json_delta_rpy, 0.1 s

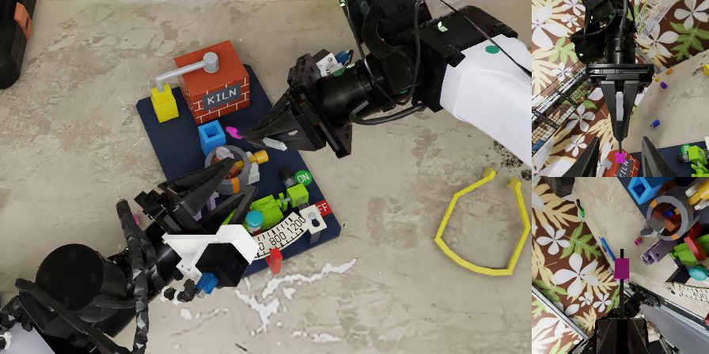R 329 3 200, -7 82 -57, -42 -54 -73, 11. L 262 32 216, 69 -71 13, -41 -54 -74, 38. Camera 11 17 709, 46 -3 -89, -3 -100 2

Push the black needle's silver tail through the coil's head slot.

{"right": {"grip": 0.00}}
